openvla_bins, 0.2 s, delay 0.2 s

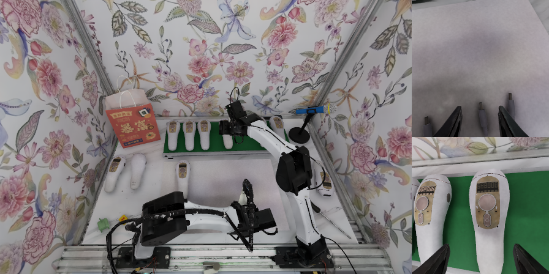R 111 -34 998, -19 8 98, 98 7 19, 75. L 153 283 820, 15 -5 99, 98 15 -15, 42. Camera 875, -1 -64 -76

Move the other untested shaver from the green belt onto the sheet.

128 128 128 128 128 128 206 137 133 127 134 129 129 97
